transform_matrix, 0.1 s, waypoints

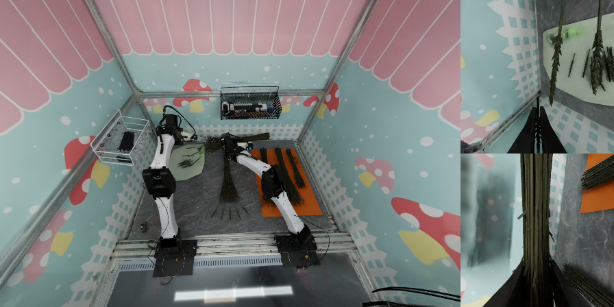R 580 -46 181, 86 -41 -32, -39 -10 -92, 37. L 573 331 225, 65 6 -76, -76 6 -64, 6. Camera -126 55 884, 65 -4 -76, -5 -100 2
right matrix: -0.344 -0.388 0.855 0.580 -0.908 -0.097 -0.409 -0.046 0.241 -0.917 -0.319 0.181; gripper: 0.037
left matrix: -0.003 -0.763 0.646 0.573 -0.996 0.057 0.063 0.331 -0.085 -0.643 -0.761 0.225; gripper: 0.006

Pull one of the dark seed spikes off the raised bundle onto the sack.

right matrix: -0.345 -0.389 0.854 0.579 -0.908 -0.094 -0.409 -0.046 0.239 -0.916 -0.321 0.180; gripper: 0.000
left matrix: -0.007 -0.759 0.651 0.573 -0.996 0.064 0.063 0.331 -0.089 -0.648 -0.757 0.225; gripper: 0.000
